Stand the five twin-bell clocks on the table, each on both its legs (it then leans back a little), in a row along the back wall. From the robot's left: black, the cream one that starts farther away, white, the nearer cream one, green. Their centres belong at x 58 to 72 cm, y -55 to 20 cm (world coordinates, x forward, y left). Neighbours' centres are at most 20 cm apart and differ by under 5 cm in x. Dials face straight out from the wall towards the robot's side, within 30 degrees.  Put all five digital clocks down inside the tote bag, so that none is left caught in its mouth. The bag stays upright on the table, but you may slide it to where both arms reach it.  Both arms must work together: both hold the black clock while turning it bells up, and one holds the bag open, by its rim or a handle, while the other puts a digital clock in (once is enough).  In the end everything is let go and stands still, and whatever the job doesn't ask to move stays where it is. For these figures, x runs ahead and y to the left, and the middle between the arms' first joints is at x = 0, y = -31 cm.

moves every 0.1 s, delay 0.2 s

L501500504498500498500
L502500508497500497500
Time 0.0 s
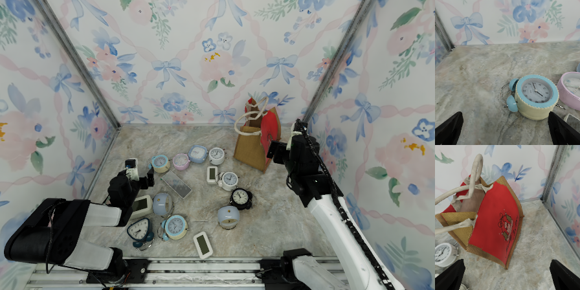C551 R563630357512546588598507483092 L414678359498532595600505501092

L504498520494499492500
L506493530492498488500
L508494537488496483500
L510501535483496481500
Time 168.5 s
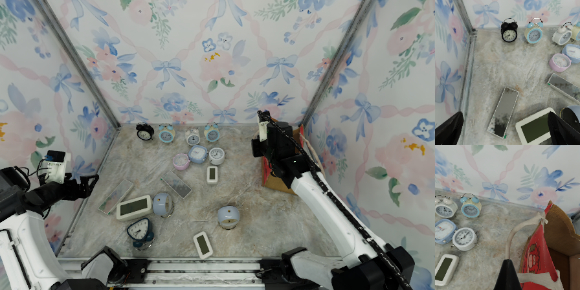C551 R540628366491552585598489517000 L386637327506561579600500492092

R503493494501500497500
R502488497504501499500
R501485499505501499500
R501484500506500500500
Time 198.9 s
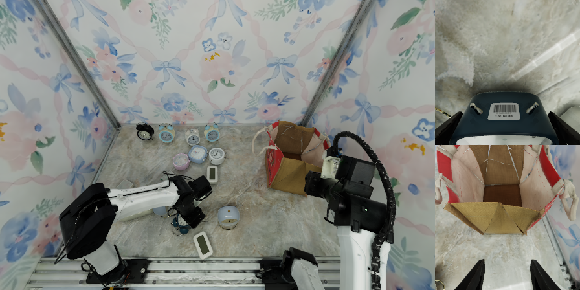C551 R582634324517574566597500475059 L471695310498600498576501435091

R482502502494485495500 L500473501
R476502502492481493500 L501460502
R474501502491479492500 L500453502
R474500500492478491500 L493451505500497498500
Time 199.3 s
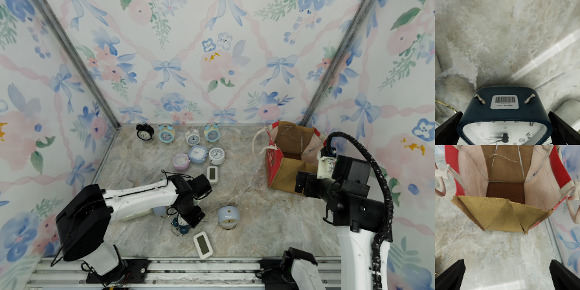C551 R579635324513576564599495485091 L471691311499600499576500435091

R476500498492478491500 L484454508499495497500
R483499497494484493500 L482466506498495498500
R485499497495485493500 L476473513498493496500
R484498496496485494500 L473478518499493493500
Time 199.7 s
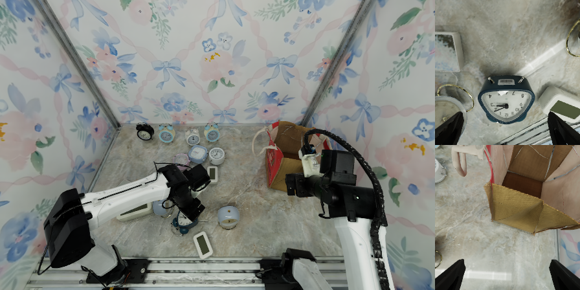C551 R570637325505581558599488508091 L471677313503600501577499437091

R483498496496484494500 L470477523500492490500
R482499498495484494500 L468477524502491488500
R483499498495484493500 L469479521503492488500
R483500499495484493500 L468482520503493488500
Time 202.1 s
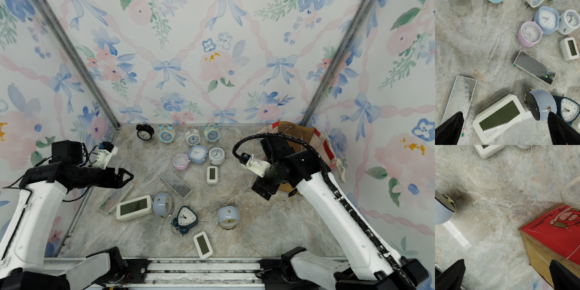C551 R540646330493594534551474582091 L409649334528582550596481479091

R477506498497482493500 L467478495519495505500
R477505498497483494500 L470479495518496506500
R474507497496481493500 L470478493518496507500
R471509496496479492500 L469478492518495509500
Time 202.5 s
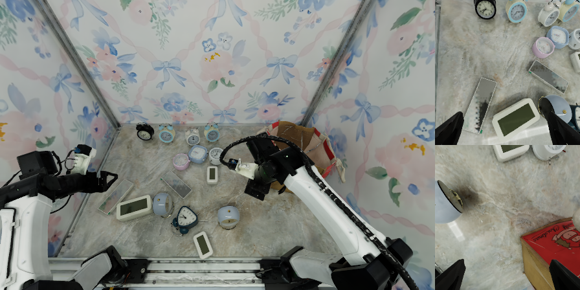C551 R532649330493595530534474590091 L397644331519574564598487487091

R468512493495476491500 L474481493516496508500
R467514491495475490500 L482483496514499507500
R467513491495475490500 L492487502510502505500
R465512491496474490500 L496491504507503503500
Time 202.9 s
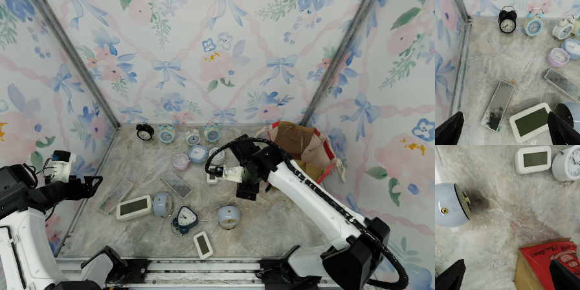C551 R523653329494597524512476596091 L387639326507566575600495495091

R463511492496474490500 L499493505505503502500
R462512492495474490500 L498494505505502502500
R461513492495475490500 L498494505504501501500
R461514491495475490500 L498495504504501501500
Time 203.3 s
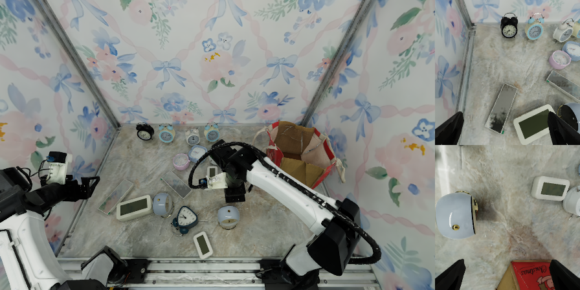C551 R510658328497598520484480597091 L386638326506563577600498494091

R474510491496482491500 L498495503504501501500
R475511488496482491500 L498497502
R474513487496481490500 L499498502
R478512487496483491500
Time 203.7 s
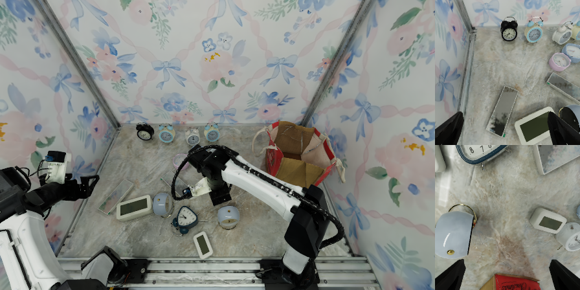C551 R496662327499599517461484591091 L386637327506561579600499493091

R476516484495482491500
R476518482495481490500
R478514485496484491500
R478519482496483491500
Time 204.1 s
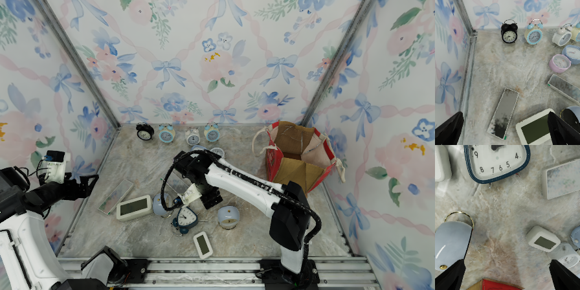C551 R487666324503599516445489583091 L386636327506560580600500492091

R483520482495484490500
R485520482496485491500
R489521485496488492500
R494520487497491493500
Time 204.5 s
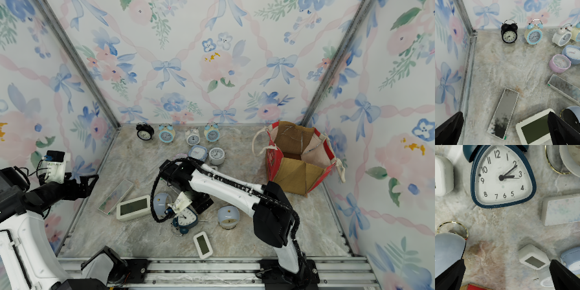C551 R478672321506599514432493573091 L386636327506560580600500492091

R496517491497494494500
R497516492498495495500
R497515492498495496500
R498512492498496496500
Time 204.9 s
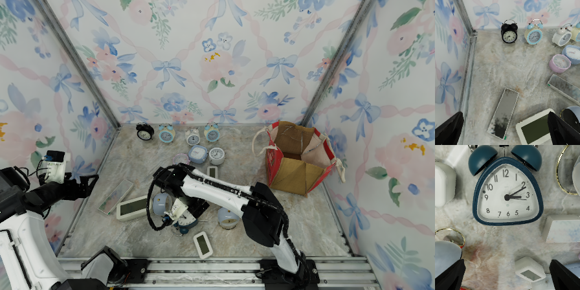C551 R475677318508599513426497567091 L386636327506560580600500492091

R501514492498497496500
R503517492497498495500
R504518492497498495500
R504517492497498495500
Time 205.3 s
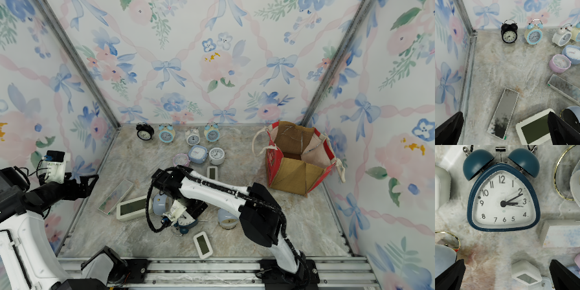C551 R474679318507599514425496566091 L386636327506560580600500492091

R504514492497498495500
R504512492497498495500
R505510492497498495500
R505510492497498495500
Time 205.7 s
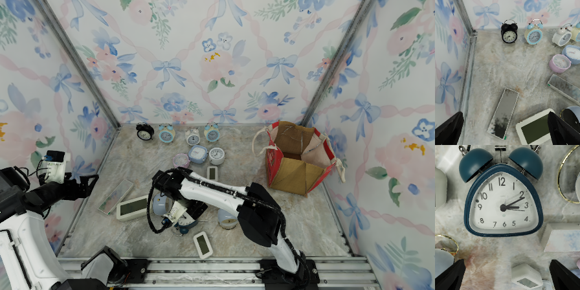C551 R474681318507599514424496565091 L386636327506560580600500492091

R505510492497498495500
R506510492497499495500
R506509492497499495500
R505505493498499496500
R504502496498500497500
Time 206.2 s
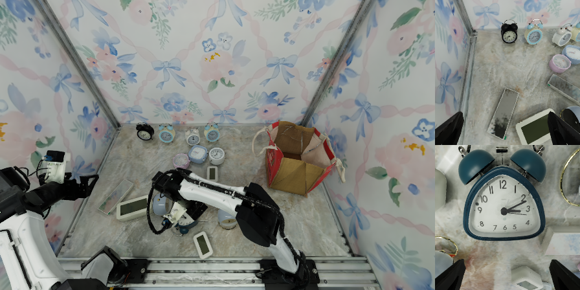C551 R474682318509599514424498565091 L386636327506560580600500492091

R503499498
R502499499
hold
R499497501
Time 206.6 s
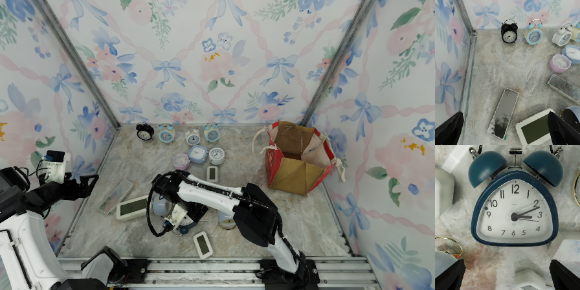C551 R475684316512599512423502564091 L386636327506560580600500492091

R498497501
R497497502
R498497502
R498498501
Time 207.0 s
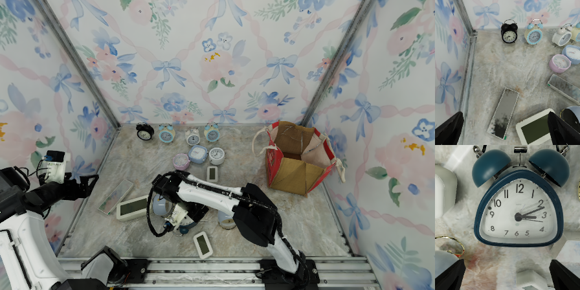C551 R475684316513598511423503564091 L386637327506560580600499493091

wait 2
R498500500
R497499500500499501500
R494498499
R492499498
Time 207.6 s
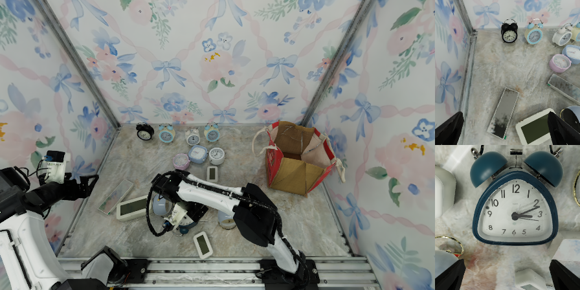C551 R475683316512599512423502564091 L386637327506560580600499493091

R492504497500498500500
R493510496
R495516494
R495519495
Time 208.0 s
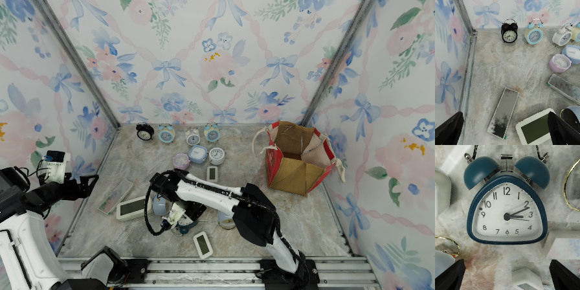C551 R473683316511599512423501564091 L386637327506560580600499493091

R494520493
R494520492
R494517492
R493514493
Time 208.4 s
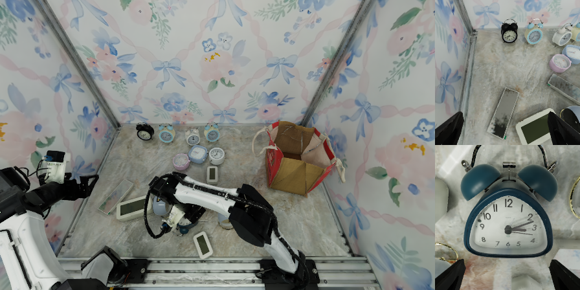C551 R472686315511599512422502563091 L386637327506560580600499493091

R494513493
R494513493
R495513492
R496513492
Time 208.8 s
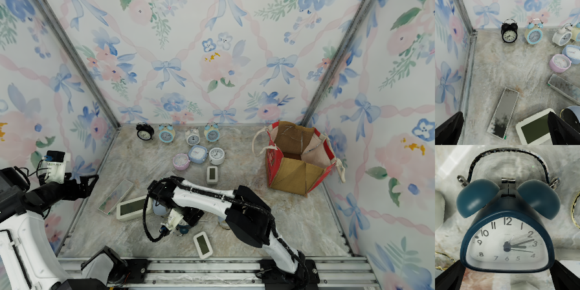C551 R470689314511599512422501562091 L386637327506560580600499493092

R496512493
R497510494
R498509496
R499507496
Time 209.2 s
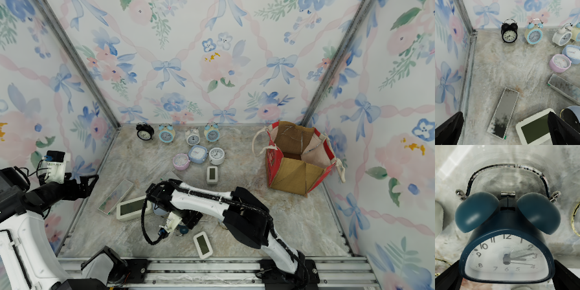C551 R469691312511599512422501562091 L386637327506560580600499493092

R499507497
R499507497
R499507497
R500506497
R500505498
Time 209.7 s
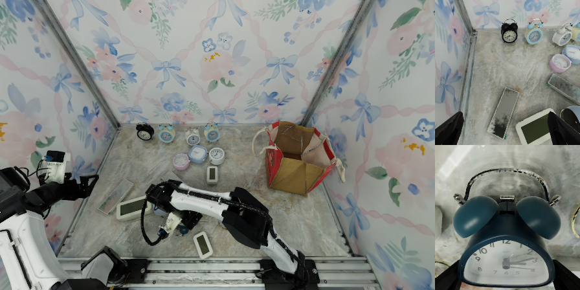C551 R469691312511599512422501563091 L386637327506560580600499493092

R500502499
hold
hold
hold
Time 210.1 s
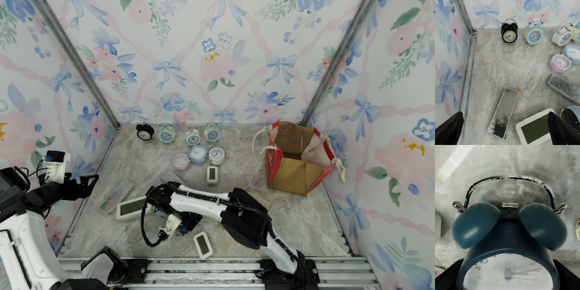C551 R469693311511599512422501563091 L386637327506560580600499493092

hold
R501499500500500500474
R500499500500500500474
R500499500500500500478
R500499500500500500478
